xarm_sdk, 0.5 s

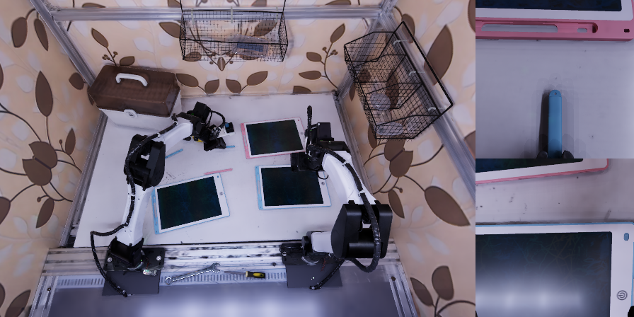R 298 -316 111, 33 -1 -95, -1 -100 1, 92. L 448 0 20, 1 -60 -80, -99 -9 5, 7. Camera -117 -44 930, 48 -2 -88, -3 -100 0
right.set_servo_cartesian([298.3, -316.3, 111.0, 179.6, -19.1, -0.5])
right.set_gripper_position(850)
left.set_servo_cartesian([447.6, -0.4, 20.3, 176.3, -36.9, -82.8])
left.set_gripper_position(68)

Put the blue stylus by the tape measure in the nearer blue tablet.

right.set_servo_cartesian([298.2, -316.2, 110.9, 179.6, -19.0, -0.5])
left.set_servo_cartesian([386.5, -50.2, 93.9, 178.7, -36.9, -55.8])
left.set_gripper_position(0)
